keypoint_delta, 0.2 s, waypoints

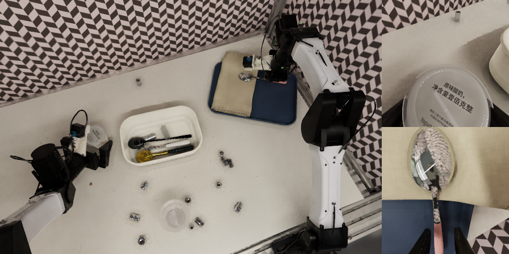R 290 732 522, -2 98 21, 15 -20 97, 27. L -296 737 272, 26 49 83, 96 -1 -29, 89. Camera 766, 1 92 40, 100 -1 0

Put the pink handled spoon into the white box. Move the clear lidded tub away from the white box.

R501513500502498497500502489 L500500500
